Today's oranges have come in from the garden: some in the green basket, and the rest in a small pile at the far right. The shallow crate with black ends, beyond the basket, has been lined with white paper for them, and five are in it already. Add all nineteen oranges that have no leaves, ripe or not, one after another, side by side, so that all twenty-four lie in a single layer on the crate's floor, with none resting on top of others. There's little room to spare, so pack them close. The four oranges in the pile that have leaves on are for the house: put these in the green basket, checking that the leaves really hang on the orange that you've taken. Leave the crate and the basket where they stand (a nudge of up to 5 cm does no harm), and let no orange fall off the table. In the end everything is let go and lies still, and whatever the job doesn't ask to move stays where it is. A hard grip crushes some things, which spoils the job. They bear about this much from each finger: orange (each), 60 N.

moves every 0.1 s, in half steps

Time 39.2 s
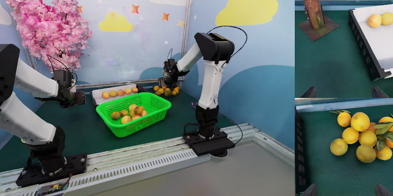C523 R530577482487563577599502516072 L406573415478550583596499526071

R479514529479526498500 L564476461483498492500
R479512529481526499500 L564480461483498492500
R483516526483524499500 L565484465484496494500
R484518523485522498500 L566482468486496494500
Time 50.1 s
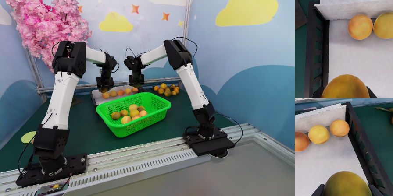C523 R480577485494573568599497512051 L425578464465585540587513548050

R500492500 L491474511508496506500
R498492501 L491484505505496503500
R498492501 L494492500
R498492501 L498496499
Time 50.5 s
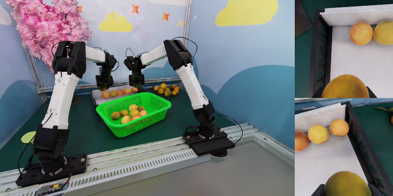C523 R480577485494573568599497512051 L424576465463583542586514549050

R498492501 L499496498
R498492501 L502496499
R498494501 L502496499
R498494501 L502496499
R500494500 L502496499
R500494500 L502496499
R500496500 L502496499
R500496500 L502496499
R500496500 L502496499
R500496500
hold
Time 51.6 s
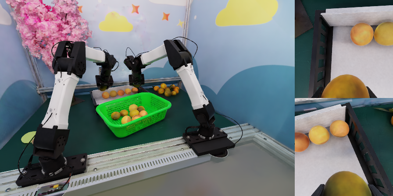C523 R480576485494573568599498512051 L423576465462583542586514550050

hold
hold
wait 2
L482512518502492499500
L464526533506482498500
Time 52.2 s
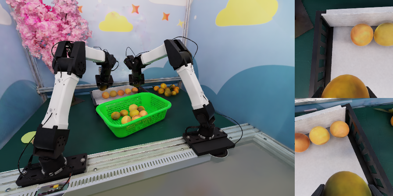C523 R480576485494573568599498512051 L423574466462582543585512551050

L447548547508470500500
L436580546506462500500
L442602538504460501500
L452604535508460500500
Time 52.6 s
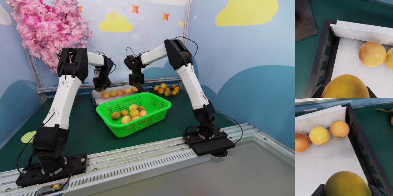C523 R480576485493573568599498512051 L415583473457581539575509565050

L468584526509468502500
L479566521511476503500
R495512526 L485562513507484504500
R490524553 L488568510506490505500
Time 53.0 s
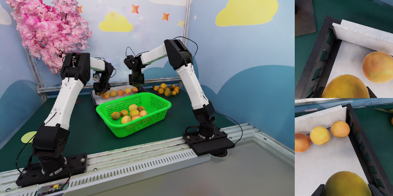C523 R479575485492572568599499512051 L412589476454580539568504573050

R484536573 L490584503499494504500
R487562585 L490596495493496506500
R494588581493498492500 L492586494493496504500
R494594573491498492500 L491570492493498506500
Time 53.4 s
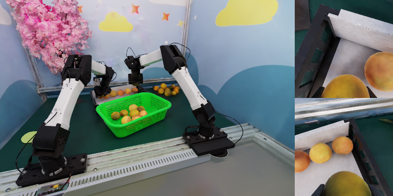C523 R476579498492571570599500511051 L412596477453579539567503574050

R491598555494496493500 L484550509495498506500
R491600542494496493500 L476540524495498506500
R495600524494498495500 L476538524495498506500
R495596518 L476536511493498504500
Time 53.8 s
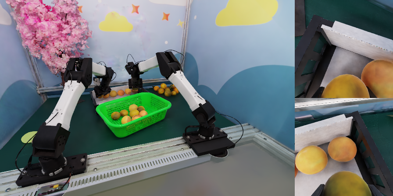C523 R475590504492573568599499513051 L410596481452578540565501576050

R499586511 L490542488488500503500
R502580508 L500542479488502503500
R506578505 L501540481488502503514
R507576502494500493500 L499540482488502503509
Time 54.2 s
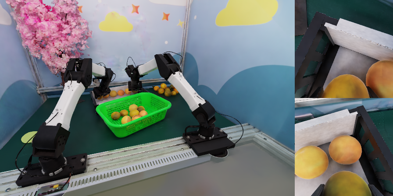C523 R474594505491571569599501513051 L409598480451578538565503576057

R507564519494500493500 L499526488493502504505
R508554535494500493500 L504526491494504502500
R508548535494500493500 L507512488494504502500
R511542524494500493500 L510500485494502502500
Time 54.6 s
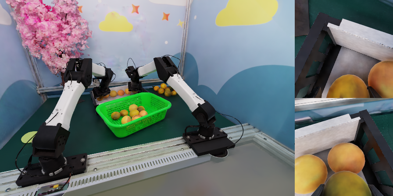C523 R473596510490571570599501513051 L409598480451578538565504576059

R513544500491500492514 L519472478494502500500
R511550488491500490511 L526444474494504502500
R511550488491500490506 L524442474494504502500
R513550486491500490500 L530426473497500497500
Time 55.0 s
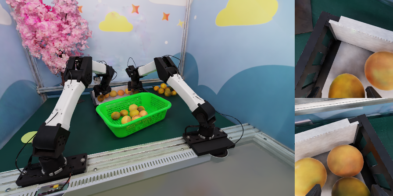C523 R473595510490570570599501513062 L412592477451579537566505575059

R513548486491500490500 L530422466496496493500
R513548486491500490500 L527438465493496492500
R512530484491500492500 L536446450490496488500
R514516477491500492500 L544454437488496487500
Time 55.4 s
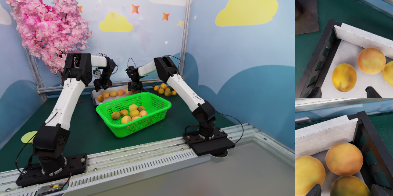C523 R474596510491571570599501512062 L416582474453581536564502577059

R515488466491500492500 L552460427485494485508
R515458458492500494500 L557464425487494483508
R511452466494500495500 L543478440488496487504
R513440465496502493500 L537486441488494487500
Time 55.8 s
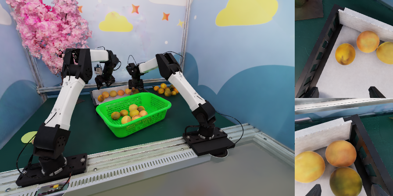C523 R475589507491571569599500513062 L424574467458584534563500578066

R520444461493506490500 L534498436485494485500
R530454458490508486500 L535504434485494485500
R548452465489510484500 L546502422483494484500
R564446475491512484500 L555498417484492482500
